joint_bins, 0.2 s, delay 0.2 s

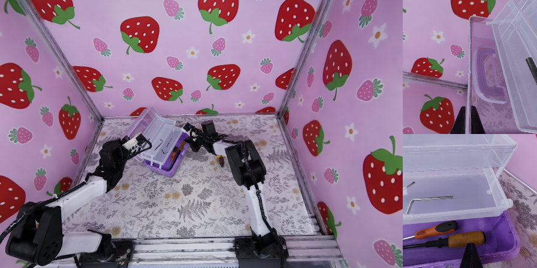R joints 23 127 82 11 -34 -22, 494 -4 86, 43 77 -47, 88 -48 2, 0. L joints -14 77 39 23 -19 59, 416 254 217, 96 9 -26, -19 -46 -87, 7. Camera -121 -100 900, 63 2 -78, -2 -100 -3

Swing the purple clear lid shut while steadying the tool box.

128 128 128 128 128 128 0 109 137 121 157 106 157 0
